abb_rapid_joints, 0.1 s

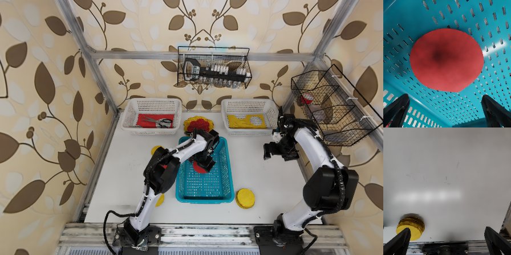R joints -6 97 85 -78 0 -1, 300 -332 151, -1 0 -100, -7 -100 0, 93. L joints -41 128 106 -71 0 -7, 314 27 46, -4 4 -100, -57 -82 -1, 92. Camera -99 76 900, 62 -1 -79, -1 -100 0
T_ROB_R: MoveAbsJ [-5.7,97.2,85.3,-78.4,0.2,-1.1], vmax, fine, tool0;
T_ROB_R: g_MoveTo 92.6;
T_ROB_L: MoveAbsJ [-41.2,128.4,105.7,-71.1,-0.3,-7.4], vmax, fine, tool0;
T_ROB_L: g_MoveTo 92.2;

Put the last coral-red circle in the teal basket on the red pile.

T_ROB_R: g_MoveTo 93.0;
T_ROB_L: MoveAbsJ [-40.9,128.9,104.3,-69.3,-0.9,1.7], vmax, fine, tool0;
T_ROB_L: g_MoveTo 93.0;
